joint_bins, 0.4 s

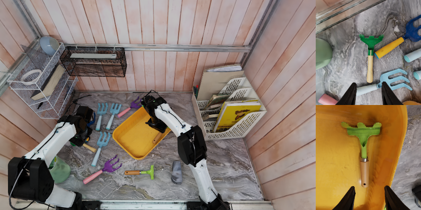R joints 34 130 120 -79 9 67, 382 -80 98, 7 -12 -99, -55 -83 6, 43. L joints -5 90 68 -61 -22 -70, 305 337 129, 17 36 -92, 91 -42 0, 38. Camera -82 -72 933, 61 1 -79, 1 -100 0

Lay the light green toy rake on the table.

130 140 111 154 131 130 121 128 128 128 128 128 128 109
